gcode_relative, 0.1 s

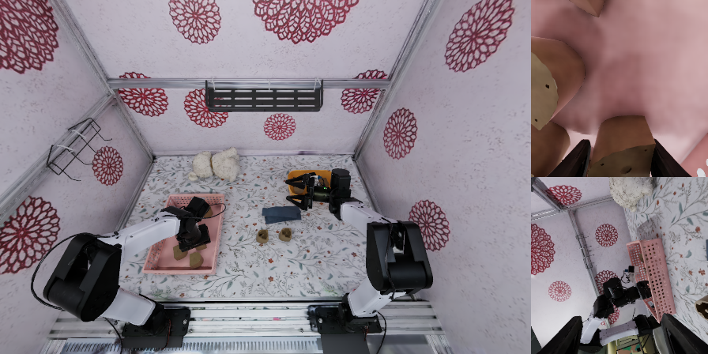R 384 -136 197, 27 95 -16, -26 -9 -96, 71. L 252 220 28, 9 4 -100, 36 -93 -1, 51. Camera -52 -41 799, 64 -1 -77, -1 -100 0

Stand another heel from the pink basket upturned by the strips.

T1 G91 G1 X0.0 Y0.0 Z0.0 A0.0 B0.0 C0.0 S71.8
T2 G91 G1 X-1.4 Y0.4 Z1.0 A0.0 B0.0 C0.0 S29.9
